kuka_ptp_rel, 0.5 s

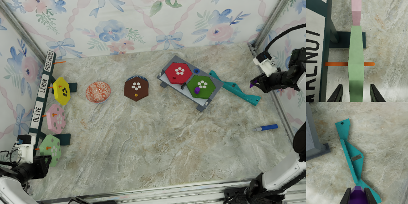R joints -24 107 85 -44 -29 -44, 433 -411 137, 51 29 -81, 44 -90 -4, 19. L joints 60 68 45 -52 33 54, 194 452 123, 57 -9 -81, -2 -100 9, 38. Camera 3 52 853, 47 -2 -88, -9 -100 -2

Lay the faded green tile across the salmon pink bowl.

R: PTP_REL {A1 -5.17, A2 -0.12, A3 -6.14, A4 5.04, A5 -1.43, A6 -2.40}
R: GRIP(0.0)
L: GRIP(38.5)
